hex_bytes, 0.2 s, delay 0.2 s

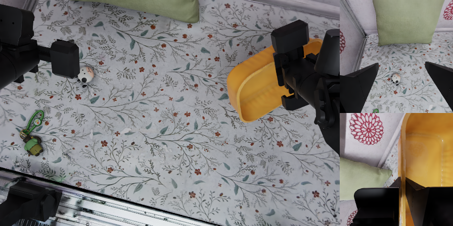R 244 542 263, -12 67 73, 37 71 -60, 3. L -240 487 272, 19 67 72, 97 -1 -24, 85. Camera 760, 1 97 24, 100 -1 0

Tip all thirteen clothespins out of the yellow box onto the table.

52784180F65F71D5BAFFF800800800800800800037
